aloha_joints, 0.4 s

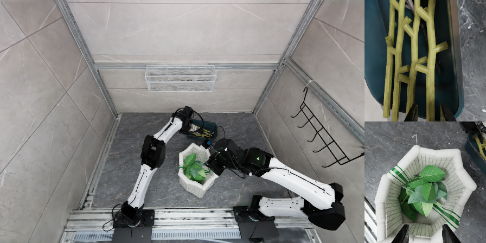R joints 56 67 71 -58 6 8, 183 -69 249, 41 44 -80, 72 -69 -1, 37. L joints -31 141 131 -54 3 84, 500 0 84, 34 -26 -90, -83 36 -42, 25. Camera -127 77 902, 65 -3 -76, -4 -100 1
[-0.539, 2.467, 2.284, -0.945, 0.052, 1.462, 0.27, 0.972, 1.164, 1.231, -1.008, 0.102, 0.133, 0.40]

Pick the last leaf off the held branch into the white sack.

[-0.532, 2.331, 2.269, -1.025, 0.043, 1.465, 0.28, 0.972, 1.164, 1.231, -1.008, 0.102, 0.132, 0.41]
